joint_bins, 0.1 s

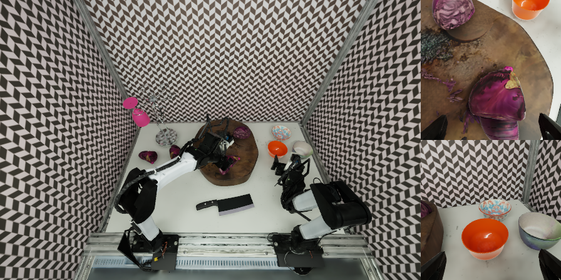R joints 7 89 9 76 18 3, 356 -315 137, 97 -20 -10, -20 -98 -2, 94. L joints -39 97 72 -21 8 7, 356 -5 163, 45 -53 -72, -75 -66 2, 93. Camera -112 46 882, 62 2 -78, 1 -100 -2

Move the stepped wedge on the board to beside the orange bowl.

128 128 128 128 128 128 255 127 127 126 128 127 128 255
